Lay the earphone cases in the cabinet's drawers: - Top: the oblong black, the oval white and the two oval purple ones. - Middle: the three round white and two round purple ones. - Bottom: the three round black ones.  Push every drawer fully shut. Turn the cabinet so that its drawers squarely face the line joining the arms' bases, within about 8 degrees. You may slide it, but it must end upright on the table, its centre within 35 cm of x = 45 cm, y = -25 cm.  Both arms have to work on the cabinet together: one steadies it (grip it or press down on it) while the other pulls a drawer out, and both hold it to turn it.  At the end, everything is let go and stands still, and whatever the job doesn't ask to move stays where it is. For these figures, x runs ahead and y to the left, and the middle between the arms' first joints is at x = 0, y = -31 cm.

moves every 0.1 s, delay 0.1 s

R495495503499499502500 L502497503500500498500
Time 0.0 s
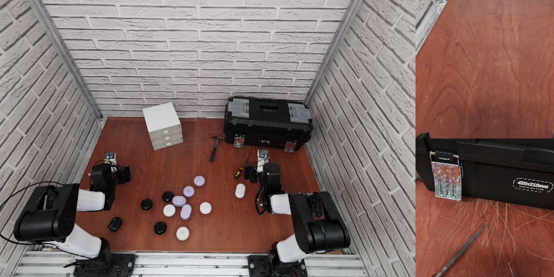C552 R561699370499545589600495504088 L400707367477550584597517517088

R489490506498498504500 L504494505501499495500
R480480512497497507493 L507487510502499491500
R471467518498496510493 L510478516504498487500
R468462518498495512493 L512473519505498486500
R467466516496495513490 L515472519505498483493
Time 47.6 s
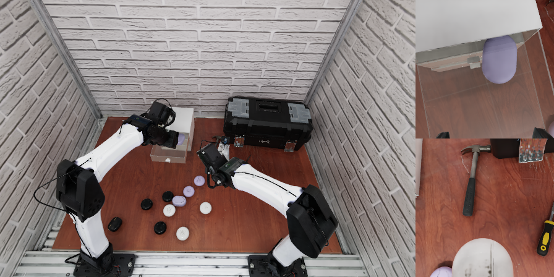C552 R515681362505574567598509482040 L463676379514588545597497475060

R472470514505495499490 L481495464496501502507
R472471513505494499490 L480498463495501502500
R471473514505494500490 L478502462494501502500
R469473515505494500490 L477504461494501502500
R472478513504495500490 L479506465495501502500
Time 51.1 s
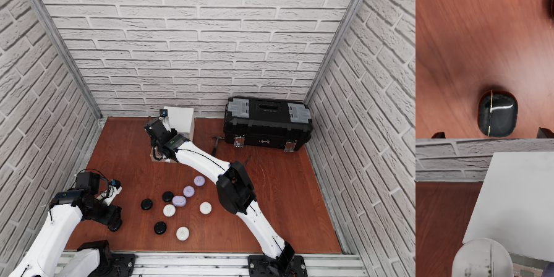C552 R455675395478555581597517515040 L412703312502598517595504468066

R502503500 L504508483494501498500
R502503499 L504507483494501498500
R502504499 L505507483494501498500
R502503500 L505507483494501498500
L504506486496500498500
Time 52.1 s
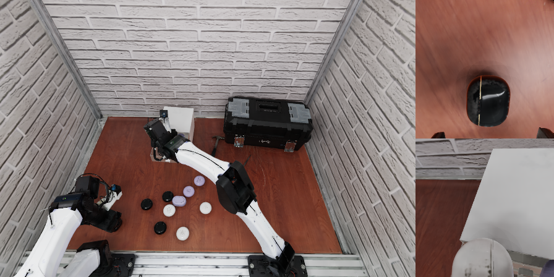C552 R455676395478555580597516515040 L413705307504599512594500467066

hold
R500502500499501501490 L499504501
R499505499498500501490 L499507501
R498514498495500501490 L500515502500498500500
R497523497492499501490 L499520505501496501500
R497533498490499500490 L499523507502496501500
R498537498488499499490 L498523509503495501500
R498526498491499500490 L497515511504496501500
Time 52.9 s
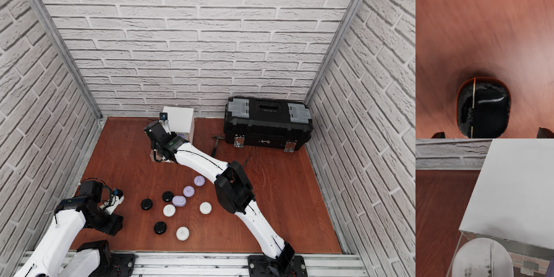C552 R454684393477561576597517516040 L413713305505599509595498469066

R500516499493500501490 L497511512505497502500
R501509500495500501490 L497511512505498502500
R500504500496500502490 L497510509504498501500
R500504500497501501490 L497508508503498501500
R500504503 L497503509503499502500
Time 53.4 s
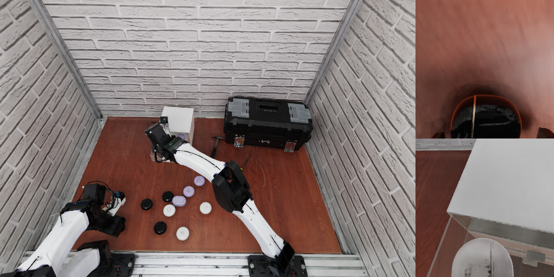C552 R454688393476565572597517517040 L413718306504599511596499470066

R500503506 L498501508503499502500
R501504509 L498501506503499501500
R502505510 L497501505
R503505510 L497500505
R502504509 L498499505
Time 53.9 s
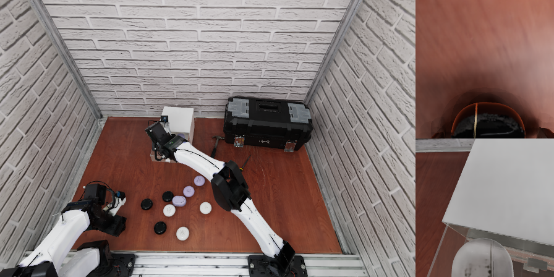C552 R454689396477565572597518515040 L413719307504599511596499470066

R501504508 L498499504
R501504507 L498499503
R501503505 L498500502
R502502503
R501501501
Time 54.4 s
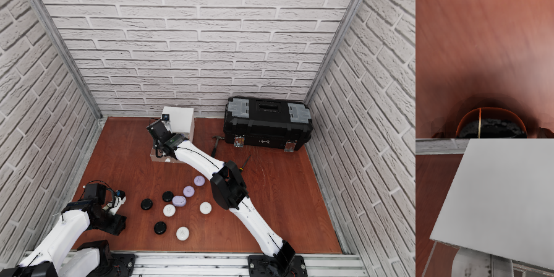C552 R454690399477566572597518515040 L413718308504599513596500470066

hold
hold
hold
hold
R500502500500499500514 L500500499499500500493
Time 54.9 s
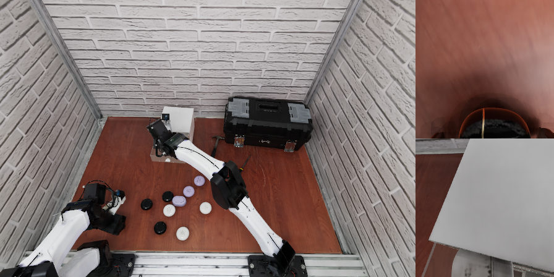C552 R454690399477566571597518515040 L413718308504599513596500471066

R501501501500500500511 L500500499499500500493
R501501501500500500507 L501500499499500500486
L501500499499500500486
R501497499 L501492499500500500486
R500492497 L500485500500500500486
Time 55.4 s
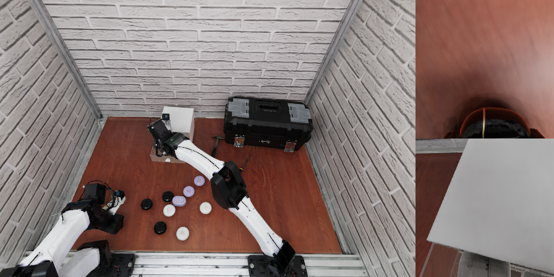C552 R454690399477566571597518515050 L412718308503599513596500471047

R501477495504501501500 L500468503500500500486
R502462493507501502500 L501453507501500500486
R505449490510500501500 L502451515501499500493
R505433487514497502500 L504457518500498500493
R503431477513491501500 L506468522498497500493
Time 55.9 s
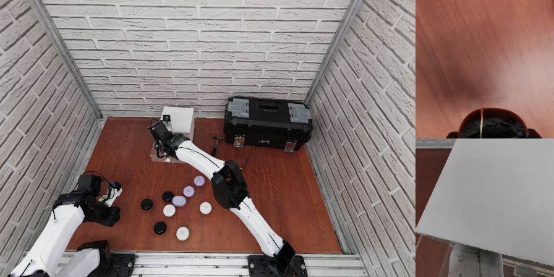C552 R457689397479566572598514516050 L412703313503598517596502472046

R503439469511485500500 L506473526499497500490
R503454463507480498506 L505474531501496501490
R502468460504477496506 L504472534503495501490
R500476459502475495506 L504470537503495501490
R499478456501474495500 L504471537503495501490
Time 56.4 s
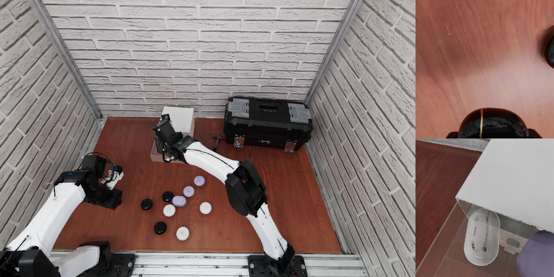C552 R461679384468566568593506537056 L414694326502599516597502476046

R499478454501473495505 L505472536503496501490
R500477453501472495500 L505472535503496501490
R501477452500472494505 L505472535502496501490
R503480450499472493500 L504472535502496501490
R506485448498472492500 L504473535502496501490
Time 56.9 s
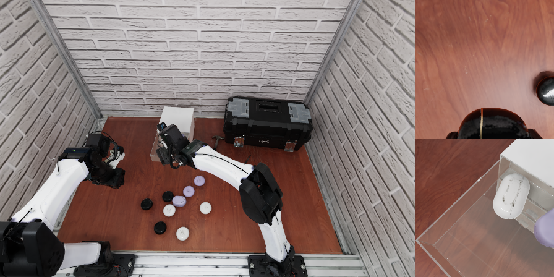C552 R462677370456571554577500563063 L416684341500598520598504480046

R508490446497472491500 L504473534502496501490
R510497449497473490500 L505473534502496501490
R511503451497473490500 L505473533502496501490
R512512456497472490500 L506474533501497501490
R513519459496472490500 L505474532501497502490
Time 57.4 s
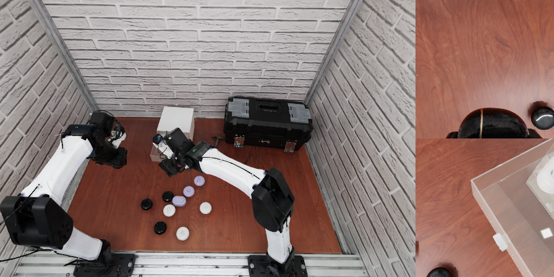C552 R466679355451579537554494584063 L418674357499597524599505485046

R513522463496472490500 L510480530501497502490
R515523465496473491500 L515485526501496502490
R515524467497473491500 L524495520501496501490
R516526467496473491500 L531502517501496501490
R516527468496473490500 L536507515501495501490
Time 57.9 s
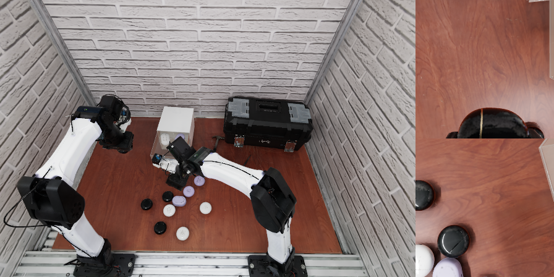C552 R470691344453587518524493597063 L425669367497597526599507488046

R516530468495473490500 L538508518503495501490
R517535468494473489500 L538508520504494501490
R518539467493474488500 L537507523506494501490
R517533471493479490500 L536506524507493501490
R514523476494485492500 L534504523507494501490
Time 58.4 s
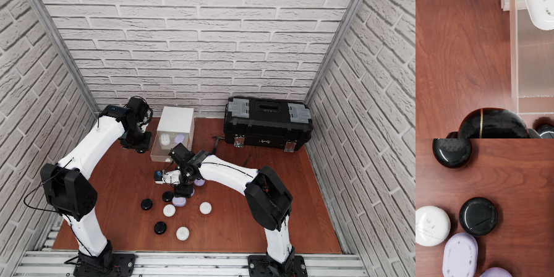C552 R474701336460592503494494600063 L441675372494597525599508491046

R511514481495490495500 L527502520506494501490
R508509484495493497500 L521501518506495500490
R508507486495496497500 L517500516505495500490
R508507486494497497500 L516500514505496501490
R508507487494498497500 L516499513504497501490
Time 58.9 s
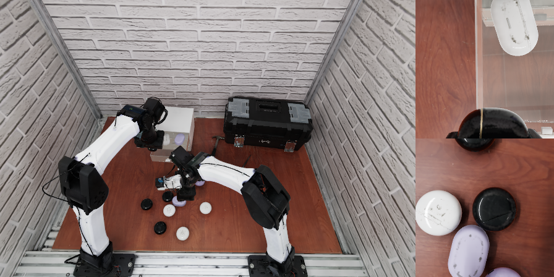C552 R475703335462593501486494599063 L449677376493596528600508496046

R507507487494499497500 L513500510504498501490
R506506489495499497500 L510499509503499501490
R505504492496500498500 L508499509503499501490
R503502496 L510500510503499501490
R501501498 L511501508503499501490
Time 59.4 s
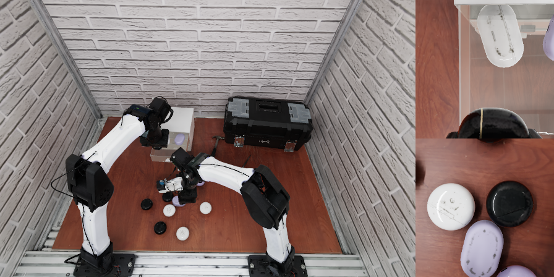C552 R477705332465593495484499599063 L453678378492595529600509498046

L510500507
R499499501 L507499506
R499499501 L505498507
R499499501 L503498506
R499499501 L503497506
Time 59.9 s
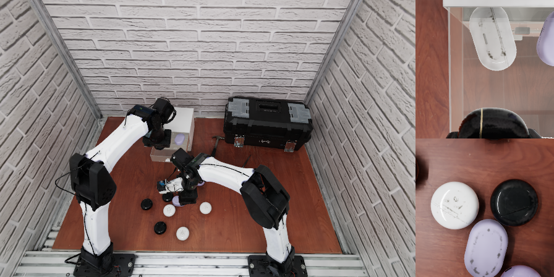C552 R477705331465593495484500599063 L454679378492595529600509498046

R499499501 L503497506
R499499502 L504498506
L503498505
R499499501 L503499504
R499499501 L501499502
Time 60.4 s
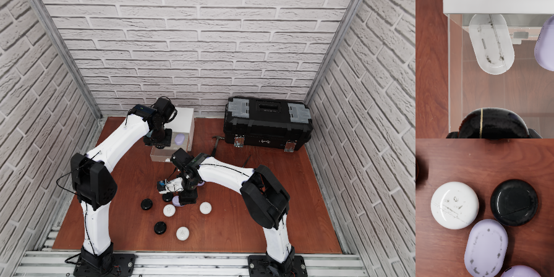C552 R477705331465593495484500599063 L455678380491595531600510498046

R499499501
R499499501
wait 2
R498502501 L500503500
R497505501 L501507500498500500490
R495514500 L501517500496500500490
R493521499 L501526499493500501490
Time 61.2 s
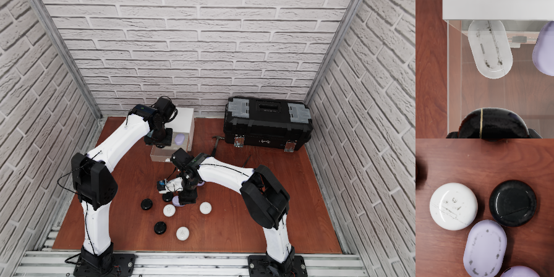C552 R477705332464593495485499599063 L455679380491595531600510499046

R495520498 L501524499493500501490
R495519497 L500525497493500500490
R495516497501498500500 L500521497493500499490
R494515498 L500519496493500498490
R495515497 L501521495493500499490
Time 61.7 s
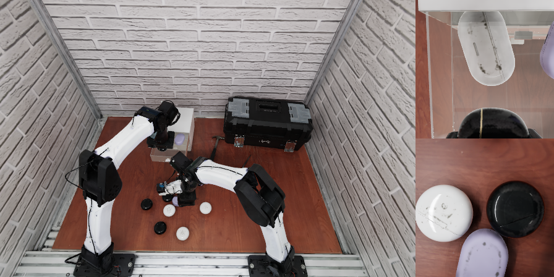C552 R475712332464593495485500599063 L456686381490596526599511498046

R497512497 L500517495494500499490
R498511497 L499513496495499499490
R498511497 L499512495495499499490
R498513497 L499514495495499499490
R499513496 L498514495495499499490
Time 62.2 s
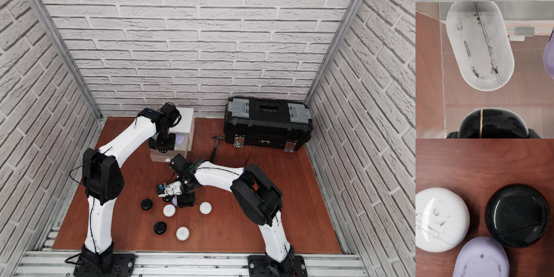C552 R475715332464593495485499599063 L457689381489597523599511498046

R499512496 L498511495495500499490
R498510496 L498510495495500499490
R498508497 L498510495495500499490
R499507496 L497509495495500499490
R500506496 L497507495496500499490
